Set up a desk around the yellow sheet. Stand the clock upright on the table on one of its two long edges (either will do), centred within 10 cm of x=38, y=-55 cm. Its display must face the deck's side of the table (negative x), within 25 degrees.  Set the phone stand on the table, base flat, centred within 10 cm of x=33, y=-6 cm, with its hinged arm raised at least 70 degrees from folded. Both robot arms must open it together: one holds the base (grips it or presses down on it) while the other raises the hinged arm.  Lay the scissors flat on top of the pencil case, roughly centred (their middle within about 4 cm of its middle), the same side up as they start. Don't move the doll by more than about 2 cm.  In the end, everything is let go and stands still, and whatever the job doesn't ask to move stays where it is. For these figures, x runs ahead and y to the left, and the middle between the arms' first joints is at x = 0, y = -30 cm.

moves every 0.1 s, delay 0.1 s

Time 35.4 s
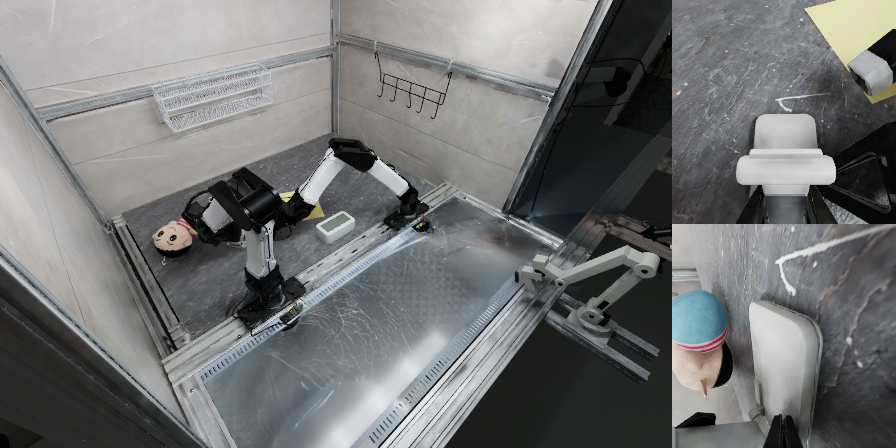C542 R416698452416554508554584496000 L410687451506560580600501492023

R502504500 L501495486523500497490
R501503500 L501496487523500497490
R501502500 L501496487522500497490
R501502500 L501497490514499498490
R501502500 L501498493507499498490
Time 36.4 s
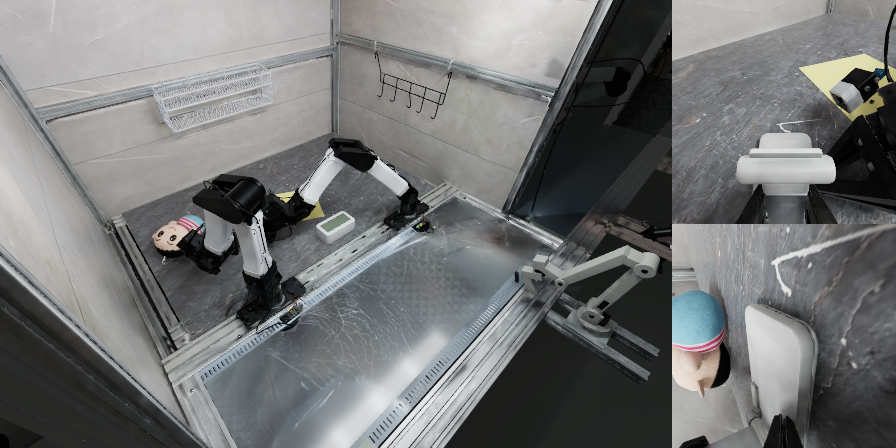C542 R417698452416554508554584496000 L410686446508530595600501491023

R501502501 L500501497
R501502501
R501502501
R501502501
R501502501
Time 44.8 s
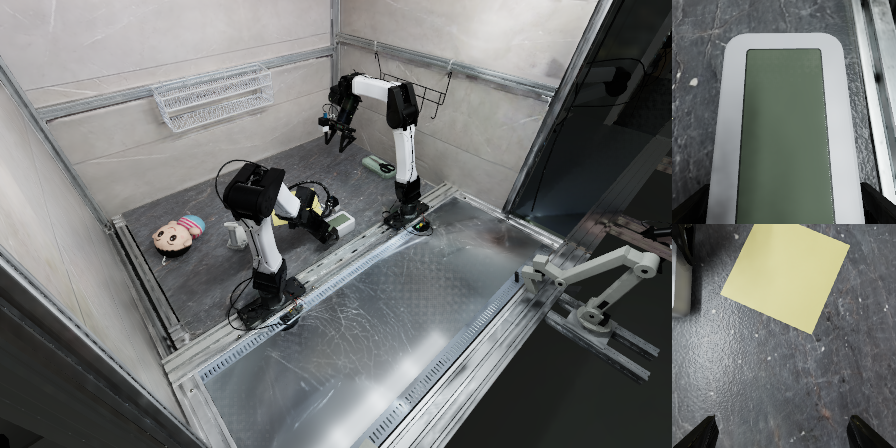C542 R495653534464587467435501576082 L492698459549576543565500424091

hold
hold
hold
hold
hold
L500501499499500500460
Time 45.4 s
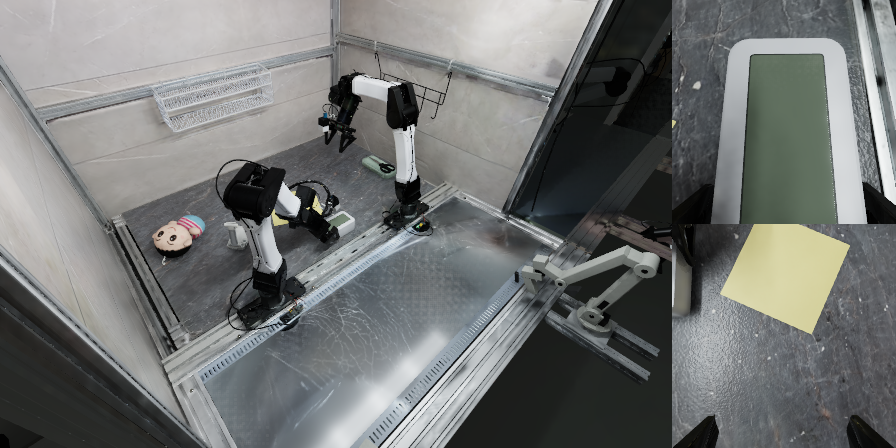C542 R495653534464587467435501576082 L492697460549576543565501424091

L500501499499500500460
L500501499499500500460
L499501499499500500460
L499501499499500500460
hold
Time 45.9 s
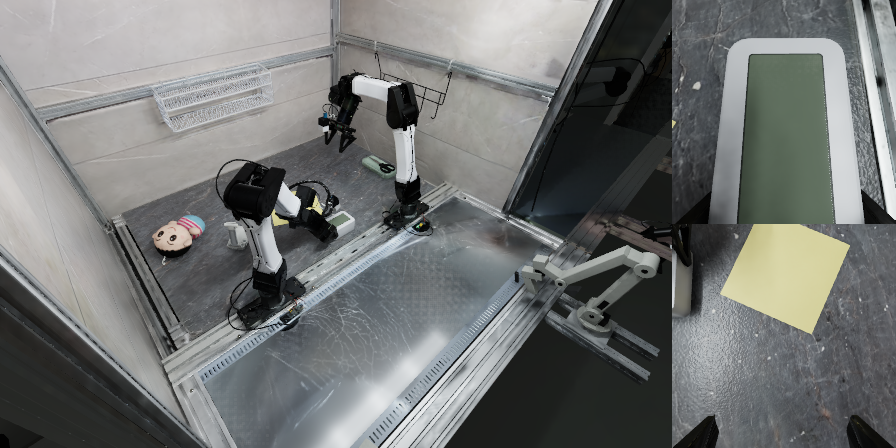C542 R495653534464587467435501576082 L492697460549576543565501424074

hold
L499489499
L499478500
L494460508506501503490
L490444518514501505490
L484437530523502509490
L478439537528501513490
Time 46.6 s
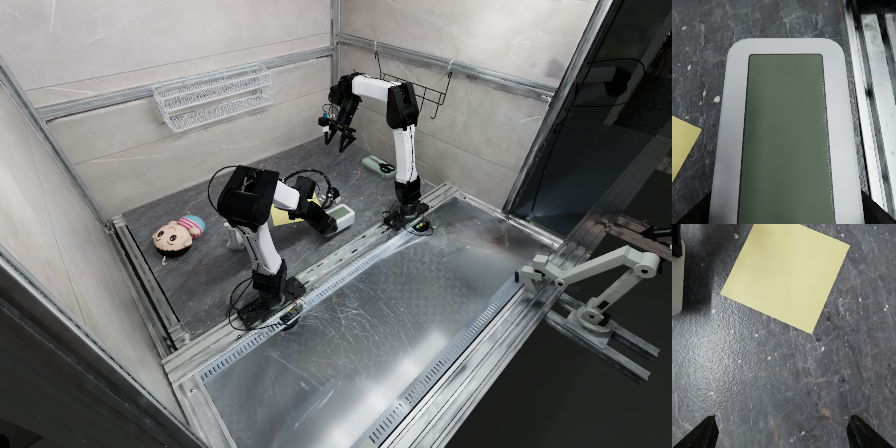C542 R495653534464587467435501576082 L491684464547574548565508424074

L474452540530501517490
L473459542532501521490
L472468545534502524490
L472469550537502526490
L470477552538501528490
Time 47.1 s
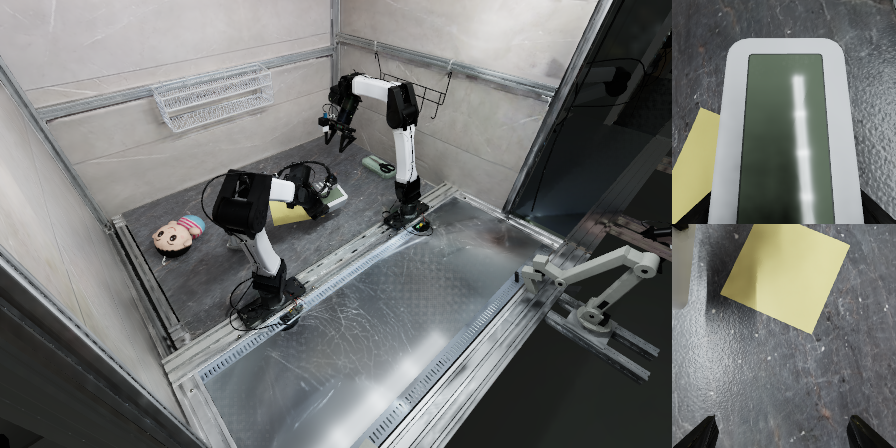C542 R495653534464587467435501576082 L482675476532567567555545429074

L467485550537500530490
L464490547535499532490
L463489547535499533490
L470480552537498532490
L477472556539498530490
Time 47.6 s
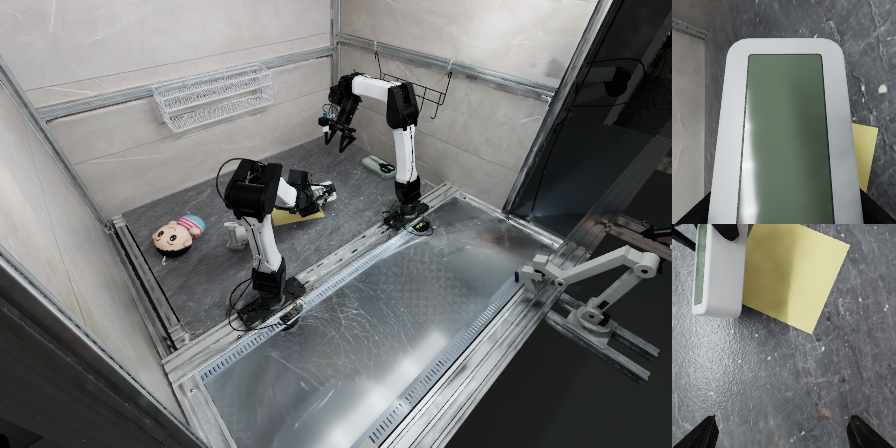C542 R495654534464587467435501576082 L471682491512554583528579445074

L491464559541498526490
L501455563543498522490
L517446565546498516490
L528441562548499511490
L523443540539499506490
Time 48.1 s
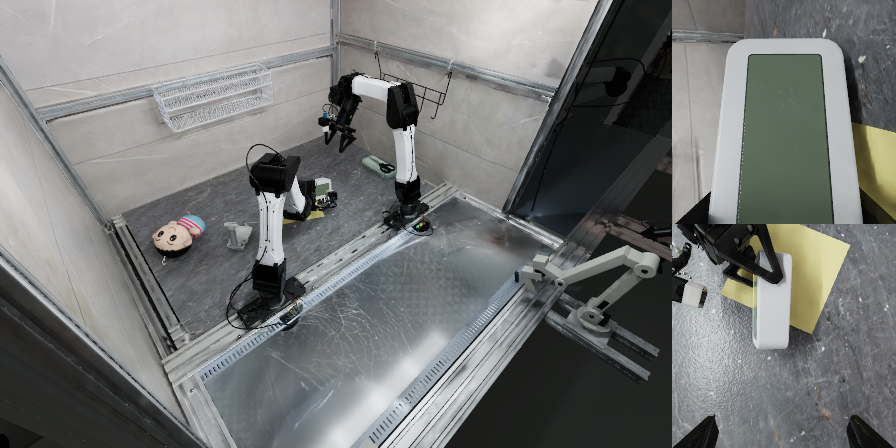C542 R495654534464587467435501576082 L474686513503527596501596473074

L509447520530498502490
L497449506522497499490
L494454504518497497490
L495462503515497497490
L495466502513498497490
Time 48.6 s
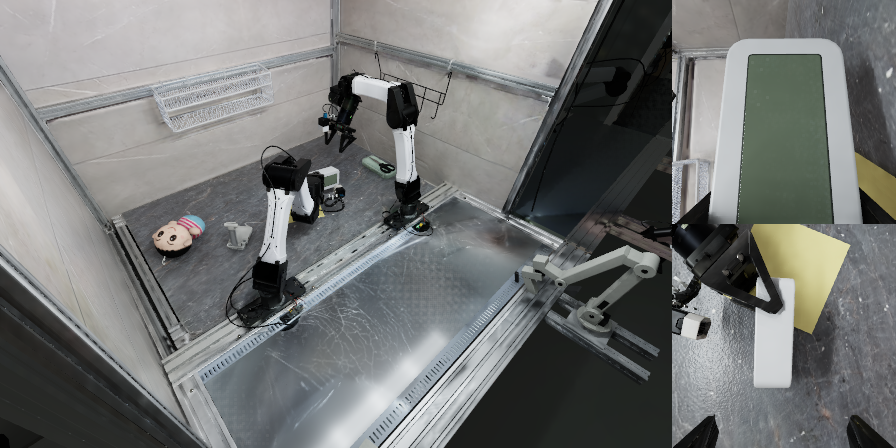C542 R495654534464587467435501576082 L478681517503512599497599488074

L496469502512498497490
L497473502510499498490
L497478501508499498490
L498483501506499498490
L498488501504500499490
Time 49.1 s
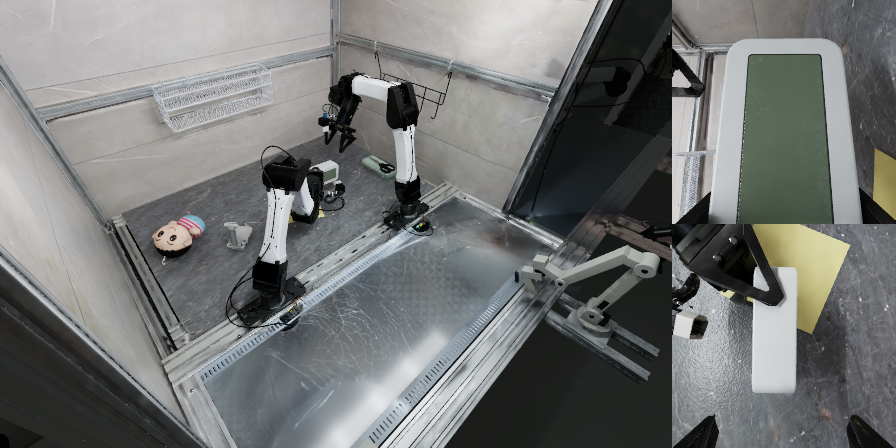C542 R495654534464587467435501576082 L477675518502504600498600496074

L499492501
L500495500
L501497500
hold
L502502500
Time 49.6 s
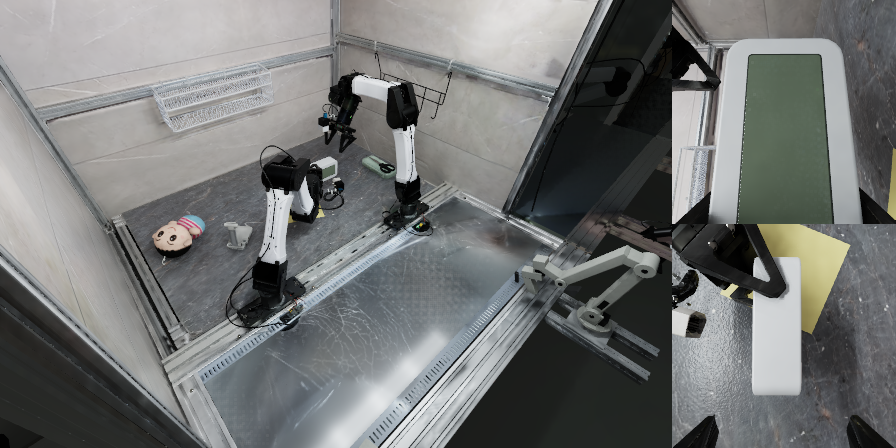C542 R495654534464587467435501576082 L477672518501501600499600499074

L502503500
L502503500
L502503500
L501503500
L501503500
L501503500
L500503500
L500503500
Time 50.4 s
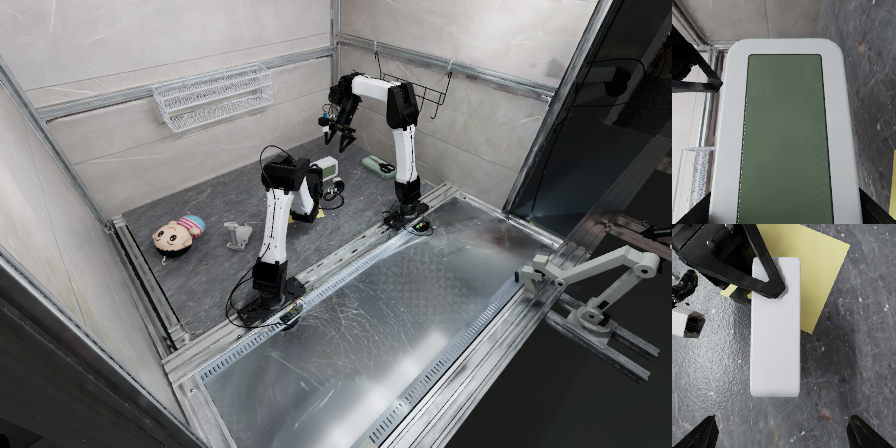C542 R495654534464587467435501576082 L477672518502501600499600499074

R498507496499500501500 L500503500
R496514493 L500502500
R493525487 L500502500
R490530483498501502500 L500502500
R488528484499501504500 L500503500
R486522486500502506500 L500503500
R485516489502503507500 L500502500
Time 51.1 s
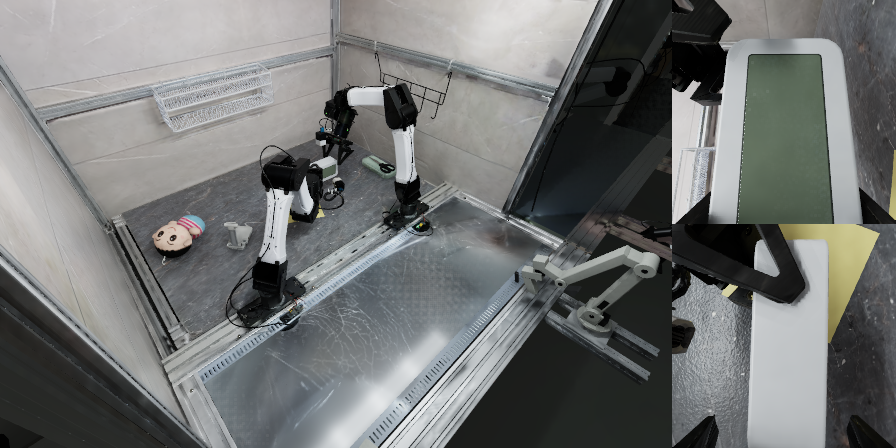C542 R493668529468587463434507574082 L477672518502501600499600499074

R484513489502503507500 L500502500
R487505492501502507500 L500502500
R491497496501502506500
R496492498500502506500
R498492496499502505500
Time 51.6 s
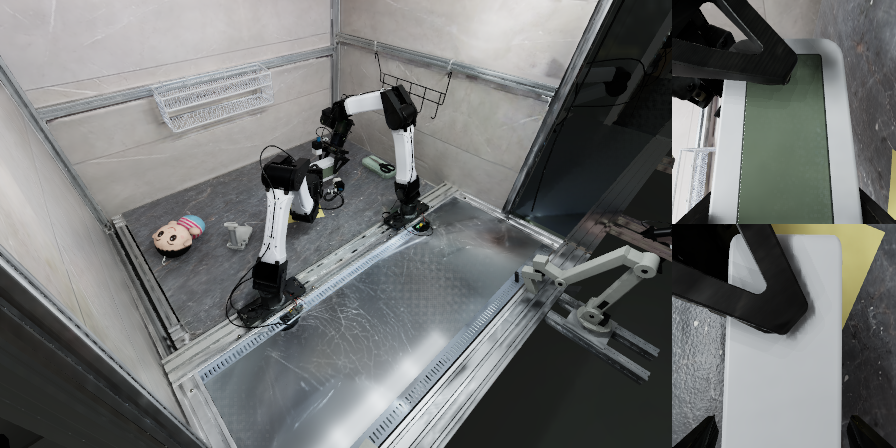C542 R489673527465587466434503575082 L477673518502501600499600499074

R500492495499501504500
R500492494498501504500
R501493495499501503500
R500495497
R500498499
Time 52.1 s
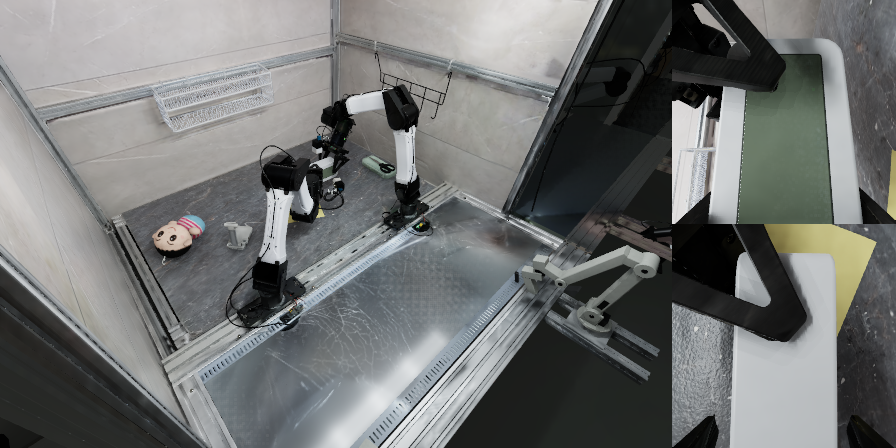C542 R489671526462586466435501576082 L477673518502501600499600499074

hold
hold
hold
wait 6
R501502500500500500460
R501502500500500500460
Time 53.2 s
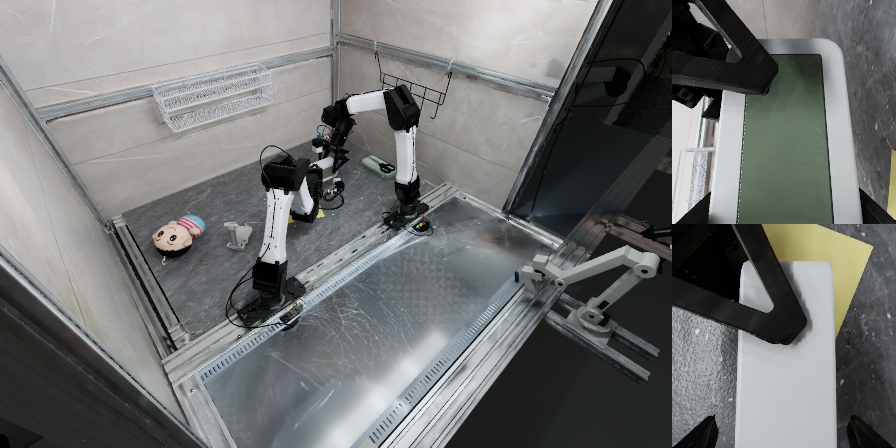C542 R489671526461586466435501576064 L477673518502501600499600499074

R501501500500500500460
R501500499499499500460
R501500499499499499460
R501500499499499499460
hold
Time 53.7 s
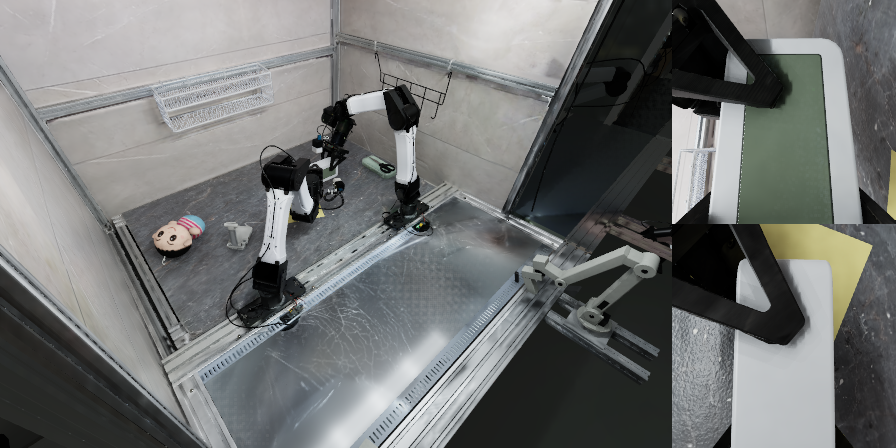C542 R488671526461586466435501576046 L477673518502502600499600498074

hold
L500500500500499500518
L500500500500499500518
L500500500500500500516
R498499501 L500503499
R496498503 L500505498
